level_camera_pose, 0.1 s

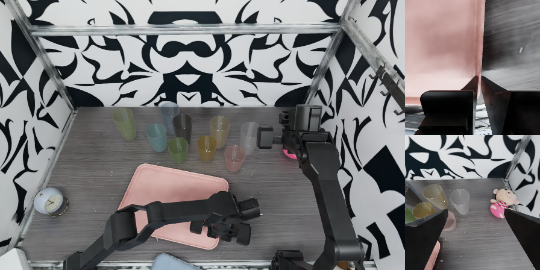R 252 597 477, 1 64 77, 100 1 -2, 86. L 58 857 245, -1 100 -1, 97 1 -23, 3. Camera 888, 0 79 62, 100 0 0
R563649369501564577600501498086 L515714311499600499597501477003

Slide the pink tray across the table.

L517716312500600499598500478000
